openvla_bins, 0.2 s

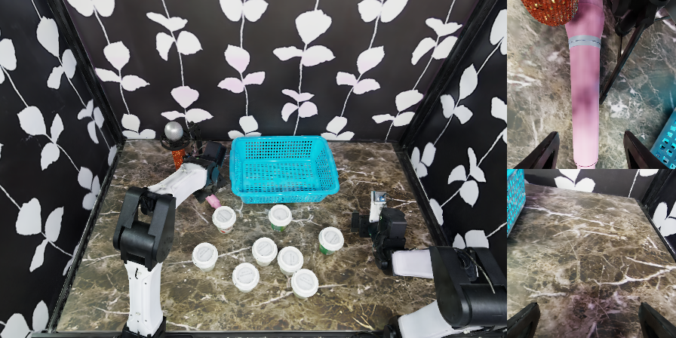R 375 142 954, 12 -37 92, 99 -1 -13, 94. L -153 67 1002, -13 25 96, 78 -58 25, 62. Camera 879, 2 -64 -77

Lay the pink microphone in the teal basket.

128 128 128 128 128 128 255 126 136 140 127 128 128 169
